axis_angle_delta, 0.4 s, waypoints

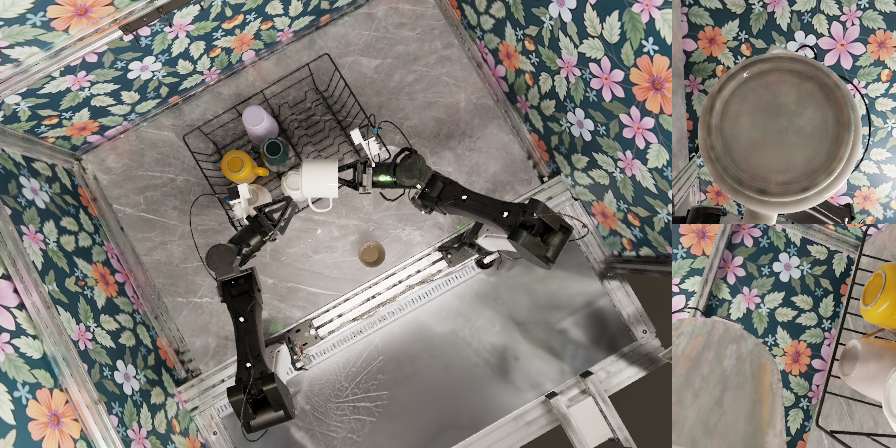R 320 -29 245, 50 86 -5, 29 -22 -93, 6. L 303 91 286, 23 -97 -1, 2 0 100, 92. Camera 170 44 1216, 5 -2 -100, -48 -87 0

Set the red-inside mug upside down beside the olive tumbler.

right position: 0.1 -0.1 -0.2; rotation: -0.35 0.76 -0.55 0.6; gripper: 0.0
left position: 2.7 -7.7 -0.6; rotation: 0.18 -0.10 0.98 0.7; gripper: 9.2
